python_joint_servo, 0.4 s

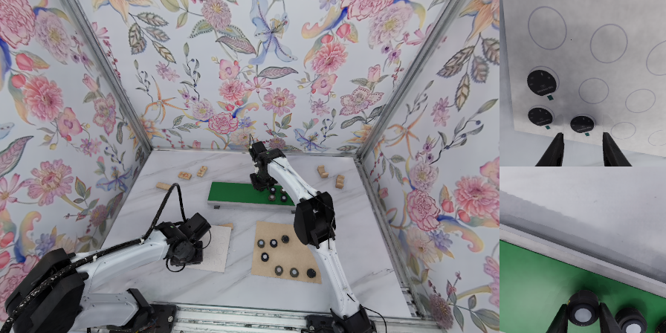R joints 28 146 138 -69 2 8, 481 -50 67, 21 8 -97, 35 -94 0, 28. L joints -37 80 39 -45 -4 -47, 179 188 33, 10 2 -99, 18 -98 0, 37. Camera -44 -36 809, 65 4 -76, 6 -100 -1
right.servo_j([0.495, 2.545, 2.401, -1.203, 0.043, 0.139])
right.gripper.move(0.028)
left.servo_j([-0.647, 1.391, 0.676, -0.790, -0.064, -0.816])
left.gripper.move(0.037)

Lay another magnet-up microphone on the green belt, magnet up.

right.servo_j([0.495, 2.532, 2.377, -1.199, 0.039, 0.143])
right.gripper.move(0.022)
left.servo_j([-0.648, 1.388, 0.663, -0.785, -0.062, -0.814])
